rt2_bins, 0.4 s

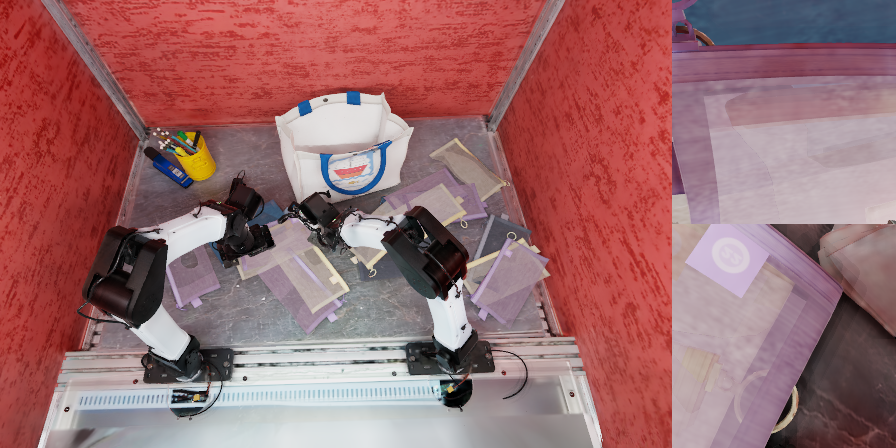R 351 -11 15, 46 19 -87, 77 -57 28, 2. L 280 178 28, 8 -7 -99, 38 -92 9, 91. Camera -115 -40 934, 47 -1 -88, -3 -100 -1

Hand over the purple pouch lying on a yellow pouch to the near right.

0 129 127 128 128 128 128 251 128 127 121 128 128 128 9
